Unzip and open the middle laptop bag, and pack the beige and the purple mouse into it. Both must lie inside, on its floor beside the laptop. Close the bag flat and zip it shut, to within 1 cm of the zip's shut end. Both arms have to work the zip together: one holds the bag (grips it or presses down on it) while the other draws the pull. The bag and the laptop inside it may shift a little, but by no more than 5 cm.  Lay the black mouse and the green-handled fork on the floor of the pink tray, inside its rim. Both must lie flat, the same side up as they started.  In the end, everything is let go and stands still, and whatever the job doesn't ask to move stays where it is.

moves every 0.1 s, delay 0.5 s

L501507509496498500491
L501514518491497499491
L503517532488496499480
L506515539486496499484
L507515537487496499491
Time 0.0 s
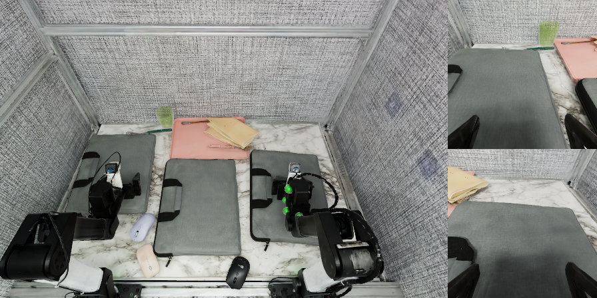C551 R560703377510537592599497490092 L411696378496533594600502503092

L507515536487496499483
L507516536487496499483
L507514537488496499491
L508512538489496499484
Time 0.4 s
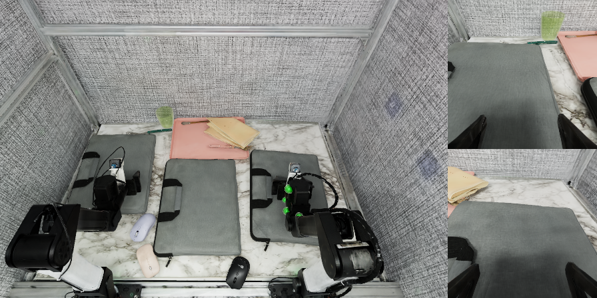C551 R560703377510537592599497490092 L412699384495541591600503504073

L508512538489496499484
L508512537488497499491
L509511537489497499483
L509510537489497499483
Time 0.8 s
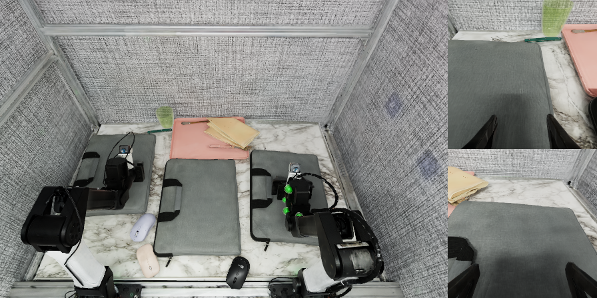C551 R560703377510537592599497490092 L415702398494550586600503506052

L509511537489497500491
L509509537491497500488
L508508537493498501488
L508506536494498501494
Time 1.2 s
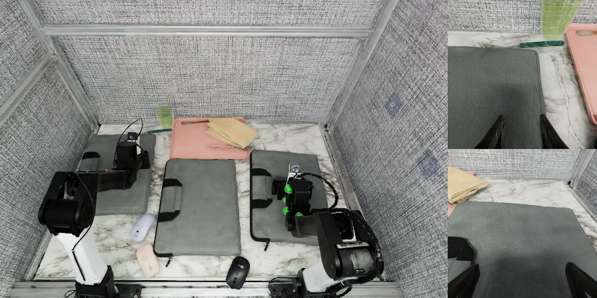C551 R560703377510537592599497490092 L418704412493557582600502507033

L508506537496499502500
L507506538497499502500
L505508526497499502500
L504511524497500503492
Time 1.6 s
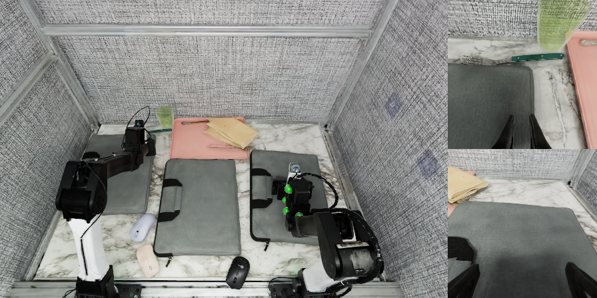C551 R560703377510537592599497490092 L421704427492562578600502508011

L504512523497500503492
L503509519499500503500
L503511516499501504500
L503512514498501504500
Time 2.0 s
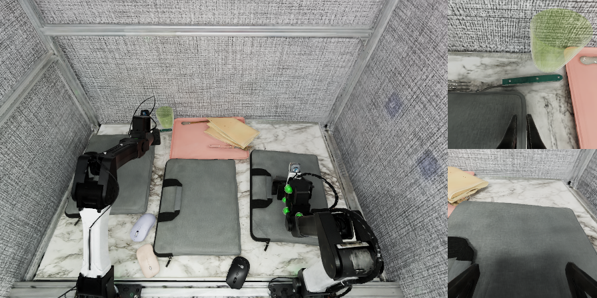C551 R560703377510537592599497490092 L423704441492563578600503508008

L503508515499501504500
L503509514499501504500
L502510511499501504500
L503508510499500503500
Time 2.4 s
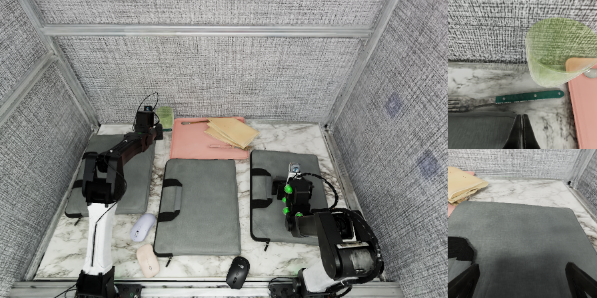C551 R560703377510537592599497490092 L424706448492563577600504508000

L502509508499500503500
L502508508499500503500
L502507508499501503500
L502505509500501503500
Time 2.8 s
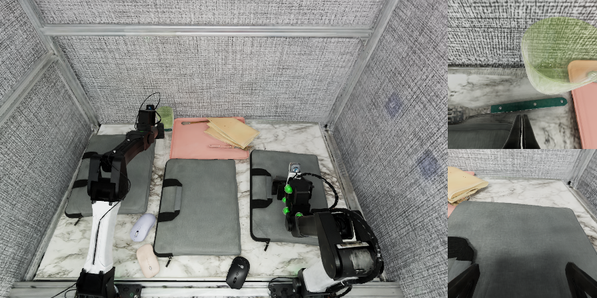C551 R560703377510537592599497490092 L424708452491563577600506507000

L503505508
L503504508501500502500
L502504506
L502505503
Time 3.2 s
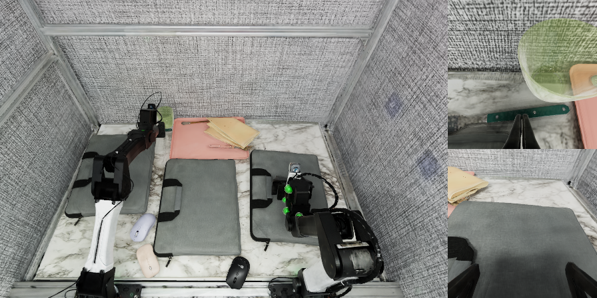C551 R560703377510537592599497490092 L425709455491563577600507506000

L502504502
L502504502
L502503502
L502503502
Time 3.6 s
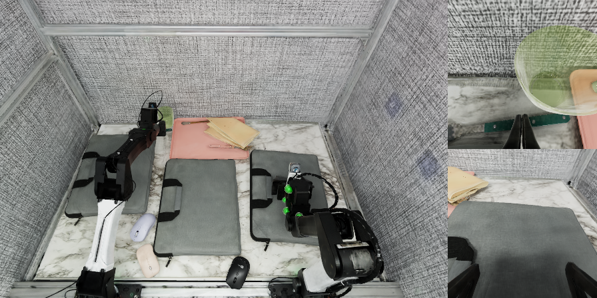C551 R560703377510537592599497490092 L425709458491562578600507506000

L502504501
L501503500
hold
hold
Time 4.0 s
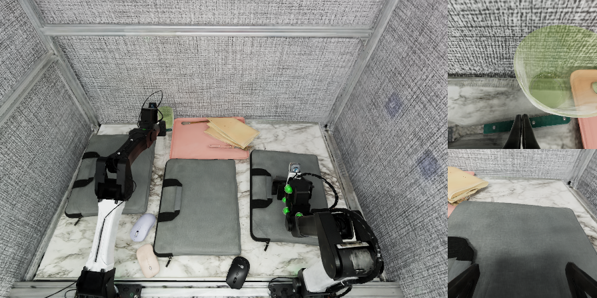C551 R560703377510537592599497490092 L425709458491562578600507506000

L499498501
hold
hold
hold
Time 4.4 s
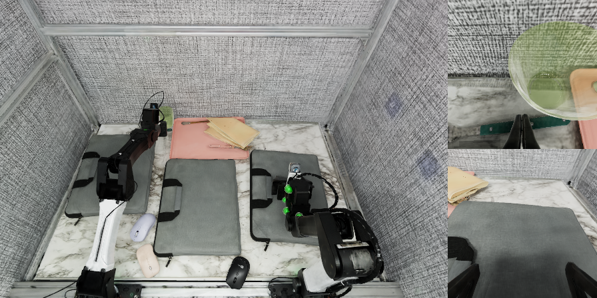C551 R560703377510537592599497490092 L426711458490562578599509506000

hold
hold
hold
hold
